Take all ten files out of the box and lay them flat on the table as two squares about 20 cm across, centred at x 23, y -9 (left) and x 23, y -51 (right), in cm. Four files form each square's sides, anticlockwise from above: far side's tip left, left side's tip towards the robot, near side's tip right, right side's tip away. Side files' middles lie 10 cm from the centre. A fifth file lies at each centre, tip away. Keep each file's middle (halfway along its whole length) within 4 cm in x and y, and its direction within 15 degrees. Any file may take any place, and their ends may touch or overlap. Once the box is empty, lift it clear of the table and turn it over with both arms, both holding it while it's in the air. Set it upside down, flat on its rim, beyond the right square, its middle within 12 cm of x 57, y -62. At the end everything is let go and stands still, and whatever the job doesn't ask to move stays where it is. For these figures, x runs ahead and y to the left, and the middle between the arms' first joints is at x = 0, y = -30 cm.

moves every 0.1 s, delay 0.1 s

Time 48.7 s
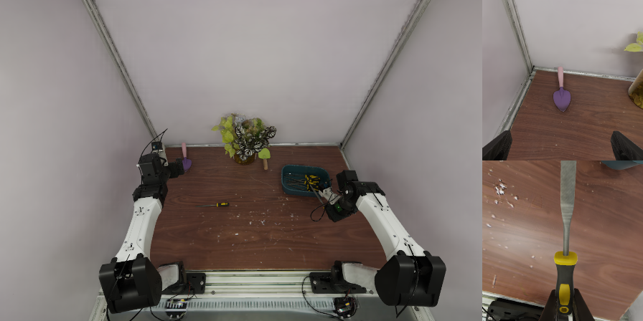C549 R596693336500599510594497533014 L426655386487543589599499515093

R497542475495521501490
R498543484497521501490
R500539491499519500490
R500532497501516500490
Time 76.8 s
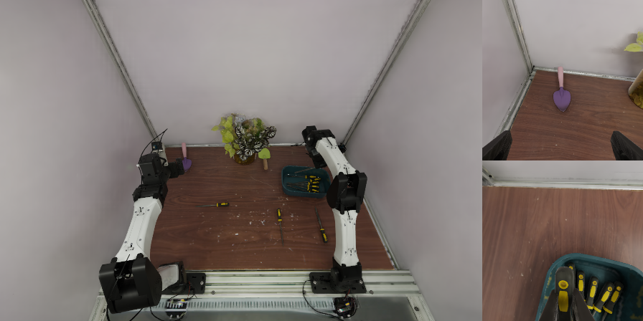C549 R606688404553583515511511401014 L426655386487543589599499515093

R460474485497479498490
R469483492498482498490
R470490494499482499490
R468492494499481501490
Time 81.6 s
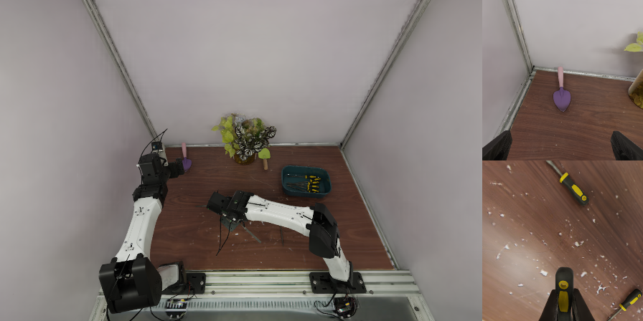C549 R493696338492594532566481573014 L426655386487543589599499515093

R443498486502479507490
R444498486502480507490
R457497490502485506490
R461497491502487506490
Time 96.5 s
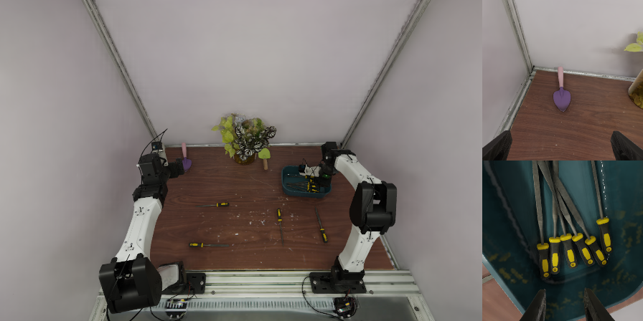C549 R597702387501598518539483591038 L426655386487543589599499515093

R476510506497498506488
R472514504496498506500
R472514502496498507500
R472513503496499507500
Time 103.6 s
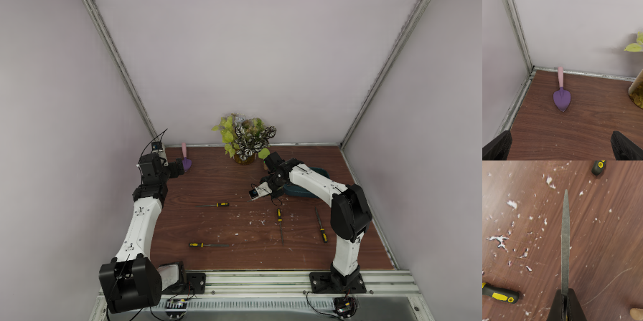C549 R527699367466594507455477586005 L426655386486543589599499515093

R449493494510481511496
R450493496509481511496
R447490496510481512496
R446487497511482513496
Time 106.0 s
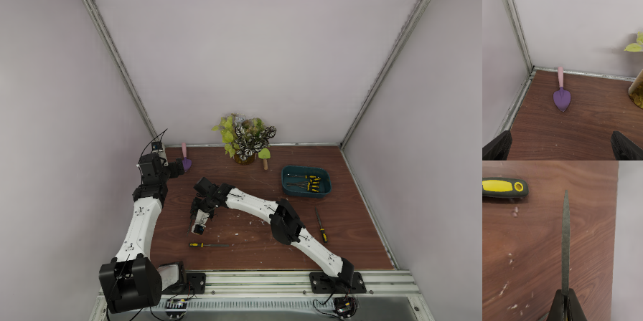C549 R447707344435575487424436511005 L426655386486543589599499515093

R478508498506491512496
R482497501506494512496
R486498500505495510496
R489499499504496509496
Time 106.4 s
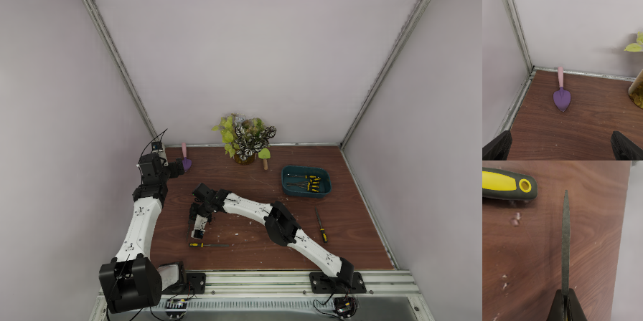C549 R443716342433573485426433503005 L426655386486543589599499515093

R490499499503496508496
R490498499503497508496
R489496499503497508496
R490498499502497508496
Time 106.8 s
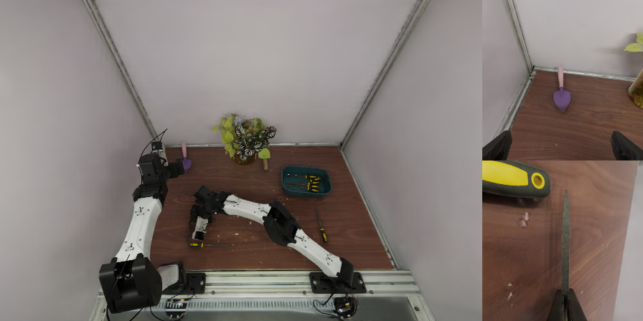C549 R443719342433573485426432502005 L426655386486543589599499515093

R490497499502497508496
R491499498502497508496
R491497499502497507496
R491494499502497506496
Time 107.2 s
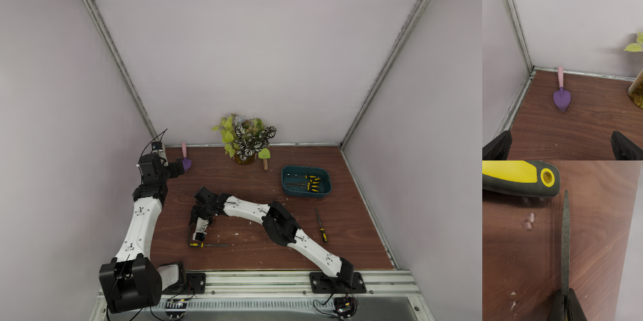C549 R443721342432571485428431502005 L426655386486543589599499515093

R493493499502497506496
R493493499502497506496
R493493499502498506496
R493493499502498505496
R494493499501498505496
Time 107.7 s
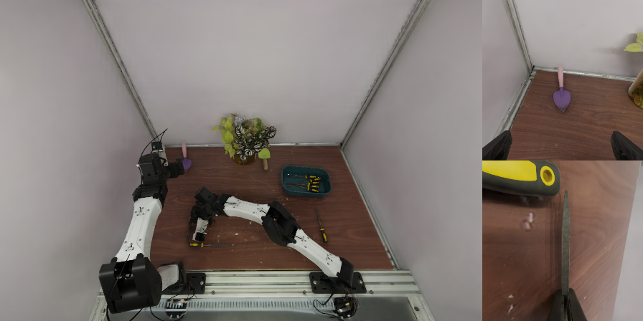C549 R443721342431571484428430501005 L426655386486543589599499515093

R495494499501498503496
R496495499
R498496500
R498496500
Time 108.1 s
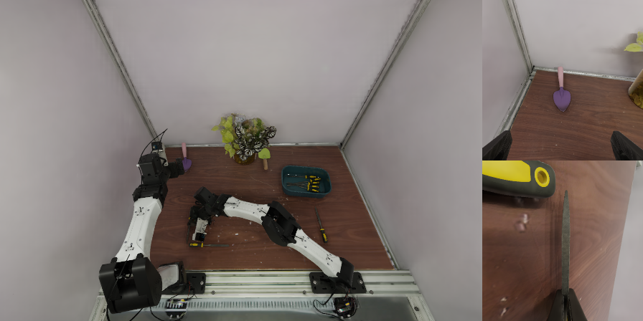C549 R442721342429569484430428499005 L426655386486543589599499515093

R498497501
R499497501
R499497501
R499497501
R499498501
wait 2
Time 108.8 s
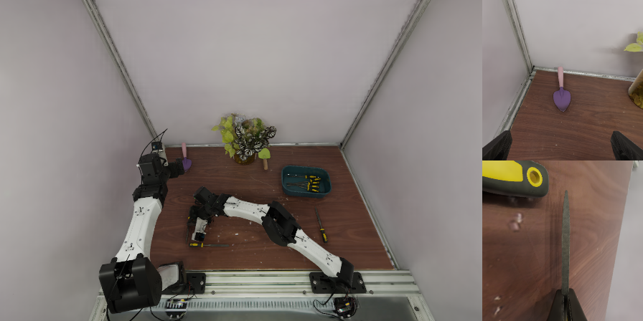C549 R441720342429568484431427498005 L426655386486543589599499515093

hold
hold
hold
R497498500500500500534
R494494500500501500534
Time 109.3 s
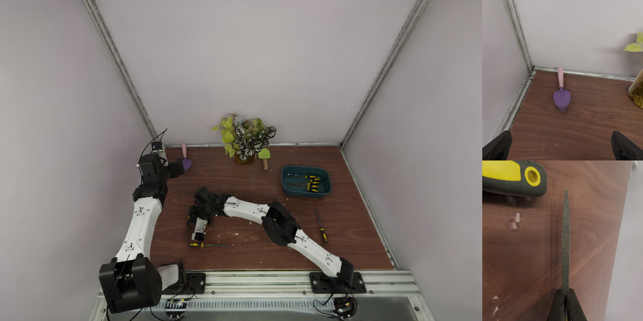C549 R441719342428568484431427498010 L426655386486543589599499515093

R503484502500502499523
R516478502499503498500
R529475506498505496500
R536462511498508496500
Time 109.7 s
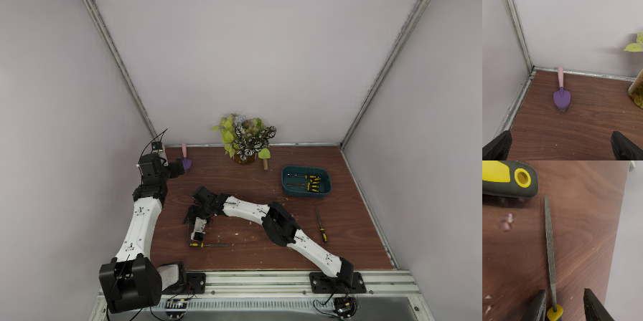C549 R440718342428568484432427498037 L426655386486543589599499515093

R539458517498510496500
R541459524499512496500
R545467526499514496500
R547475525499514494500
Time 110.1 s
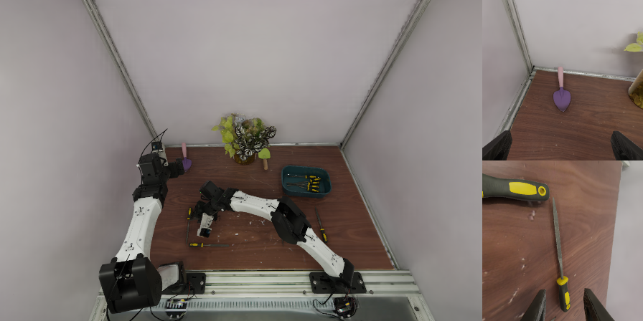C549 R451710343431571485428431504037 L426655386486543589599499515093

R548482523498514494500
R546483524499515494500
R548484523499515494500
R548484523499515495500
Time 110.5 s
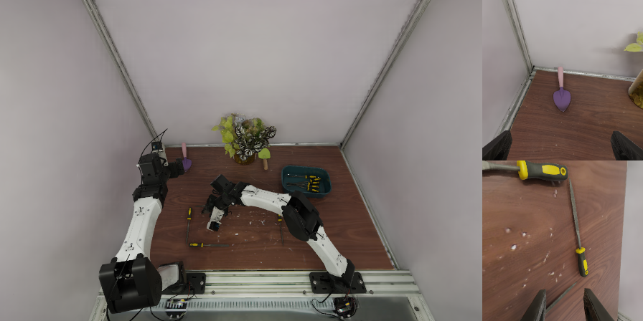C549 R464708349434575490425436515037 L426655386486543589599499515093

R548483523499515495500
R549484523499515495500
R549485522499516494500
R550486521499516494500
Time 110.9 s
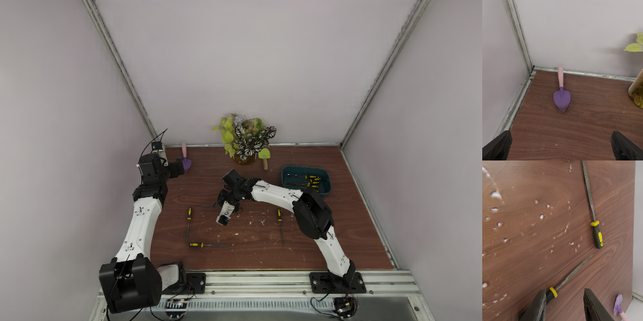C549 R477706355437578496424440525037 L426655386486543589599499515093

R550487520498516494500
R551487520498516494500
R552488519498516494500
R553489518498517493500
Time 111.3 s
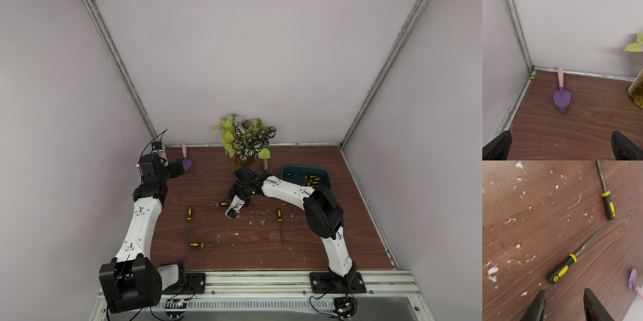C549 R490704361441581502426444537037 L426655386486543589599499515093

R547490515498515494500
R547490515498515494500
R549491514497515494500
R552491514497516493500
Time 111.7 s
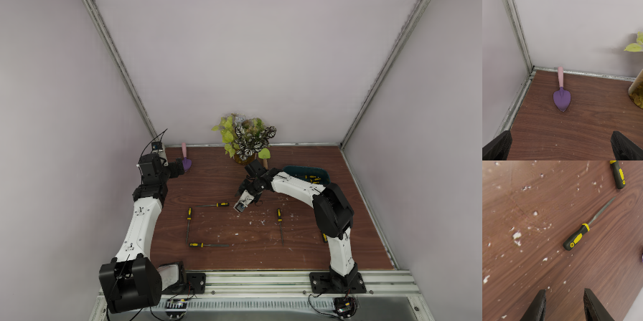C549 R500703366444583507428448546037 L426655386486543589599499515093

R554491515497517493500
R554491514496517493500
R553492513496517493500
R554492512496517493500
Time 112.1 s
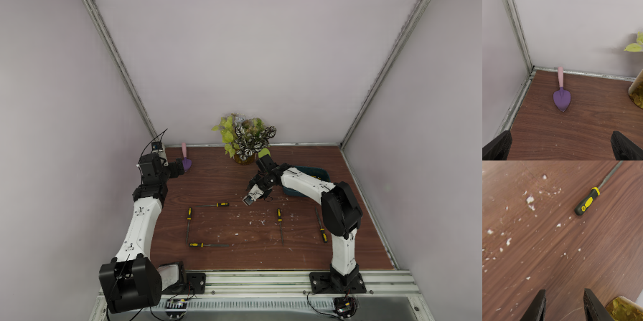C549 R513702372449586511433453558037 L426655386486543589599499515093

R555492511496518493500
R554492510496517493500
R554492510495517493500
R554492510495517493500
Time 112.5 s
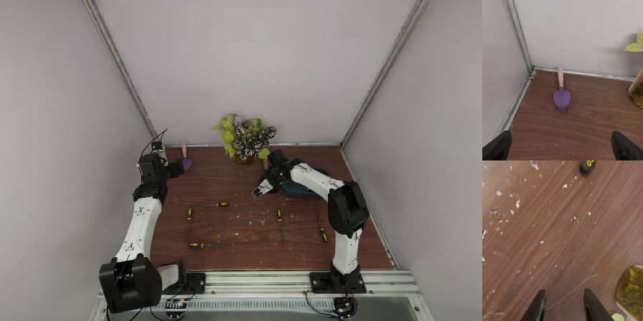C549 R527701379455588515441458569037 L426655386486543589599499515093

R545490507496515494500
R543488509497515495500
R544487510497515495500
R548486512497516494500
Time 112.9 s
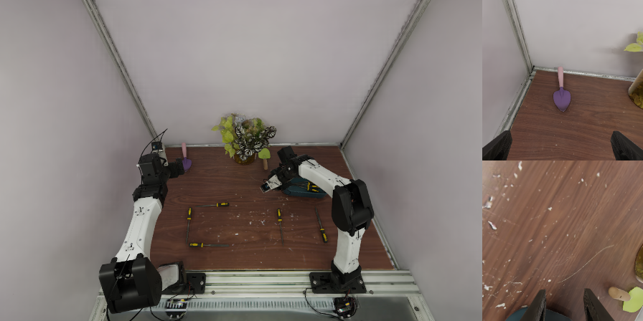C549 R539702383462591516450465579037 L426655386486543589599499515093

R552487513496517494500
R551491512495517494500
R550496510494517494500
R550501508492517493500
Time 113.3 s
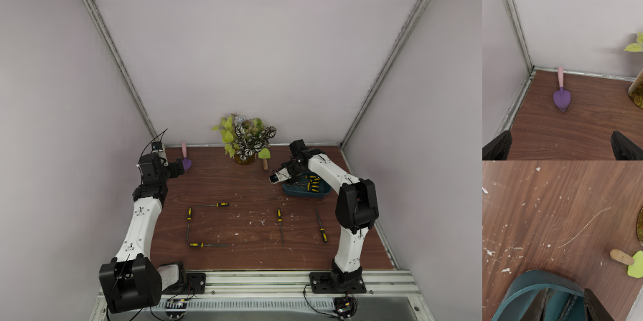C549 R552697389466592521461467586037 L426655386486543589599499515093

R550505508491517493500
R551507507491517493500
R551507506491517494500
R551507506491516494500
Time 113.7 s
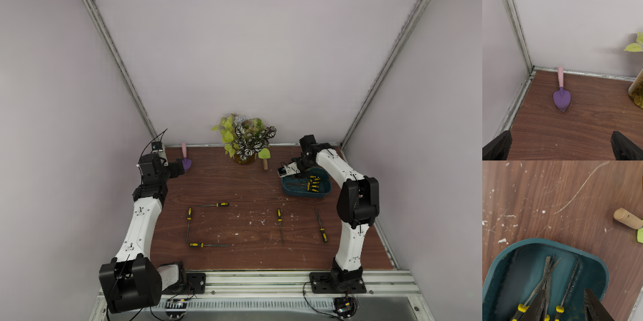C549 R565696395473594522474471592037 L426655386486543589599499515093

R550507507490516494500
R549509506490516494500
R549510504490515494500
R547511501490514495500
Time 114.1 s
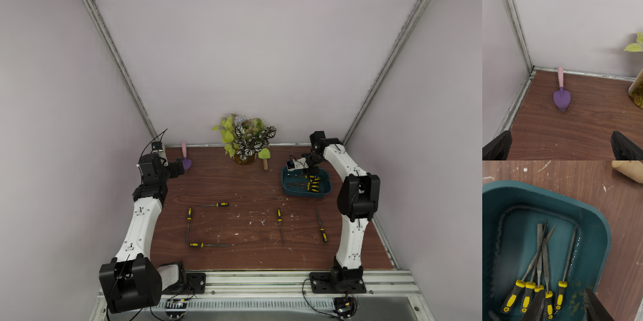C549 R580698402479596520489477597037 L426655386486543589599499515093

R542509500490513495500
R536508498491511496500
R525507493492508496500
R521506491492507497500
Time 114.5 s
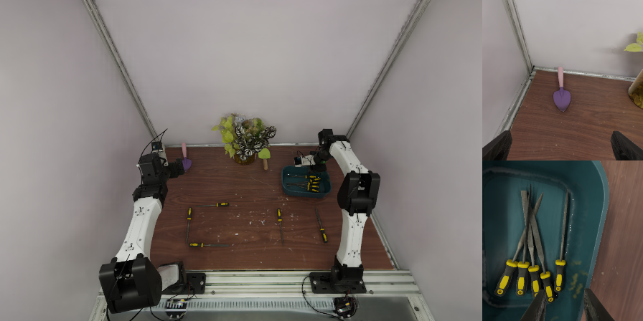C549 R591700406483597518499481598037 L426655386486543589599499515093

R520506492493506497500
R521505494494507497500
R521506493494507497500
R520506493493506497500
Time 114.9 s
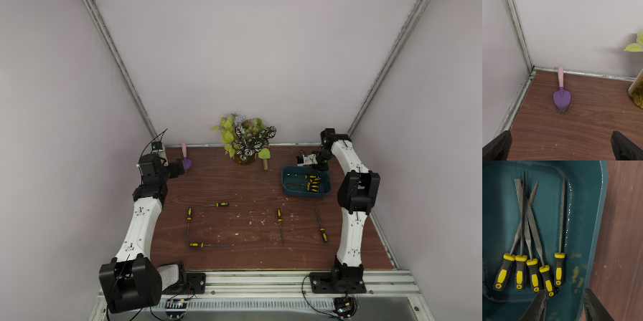C549 R594700407484597517503483599037 L426655386486543589599499515093

R518505494494505497500
R518506493494505497500
R518506491494505497500
R516505491494505497500
